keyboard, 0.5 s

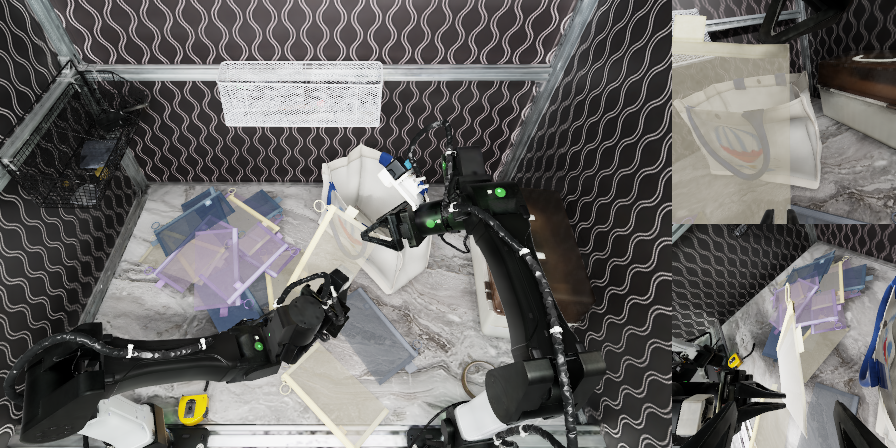R 77 550 435, -82 53 21, 48 44 76, 71. L 17 675 384, 54 28 80, 78 18 -59, 10. Camera 885, 0 78 63, 100 0 0

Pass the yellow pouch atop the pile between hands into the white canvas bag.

R> a36 f22 w11 i1 e1 x42 L> d1 f1 x10
